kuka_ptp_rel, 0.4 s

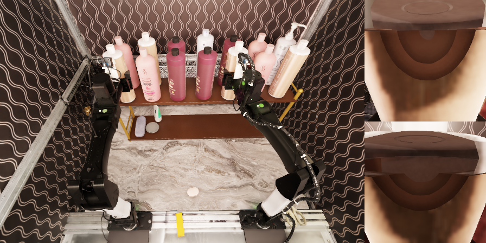R joints 23 96 104 -8 20 -2, 499 -170 481, 100 3 0, 3 -100 3, 73. L joints 2 88 96 -8 0 -1, 490 324 482, 100 5 -1, 5 -100 1, 73. Camera -122 51 907, 63 1 -78, -1 -100 -2

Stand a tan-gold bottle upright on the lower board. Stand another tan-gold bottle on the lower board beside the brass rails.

R: PTP_REL {A1 -0.05, A2 0.12, A3 -0.14, A4 -0.07, A5 -0.17, A6 0.01}
R: GRIP(31.9)
L: PTP_REL {A1 0.13, A2 -0.04, A3 -0.26, A4 -0.10, A5 0.11, A6 -0.26}
L: GRIP(32.7)
